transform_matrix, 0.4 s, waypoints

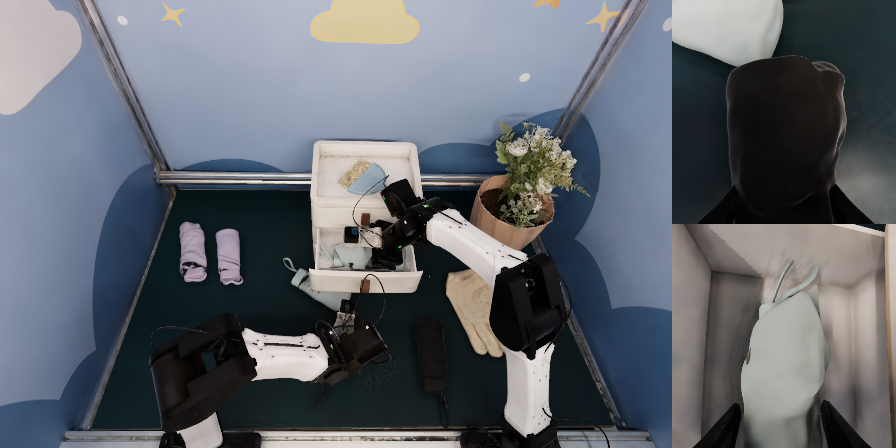R 410 -31 132, 18 47 -86, 98 -1 20, 61. L 217 36 25, 52 -9 -85, -18 -98 -1, 48. Camera -116 64 885, 64 -1 -77, 0 -100 1
right matrix: -0.089 0.980 0.178 0.410 0.883 -0.005 0.469 -0.031 0.461 0.199 -0.865 0.132; gripper: 0.061
left matrix: 0.833 -0.185 0.522 0.217 -0.163 -0.983 -0.088 0.036 0.529 -0.011 -0.848 0.025; gripper: 0.048

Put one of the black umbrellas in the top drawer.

right matrix: -0.084 0.982 0.168 0.408 0.887 -0.004 0.461 -0.029 0.453 0.188 -0.871 0.201
left matrix: 0.838 -0.188 0.512 0.202 -0.168 -0.982 -0.085 0.041 0.519 -0.015 -0.855 0.074; gripper: 0.005
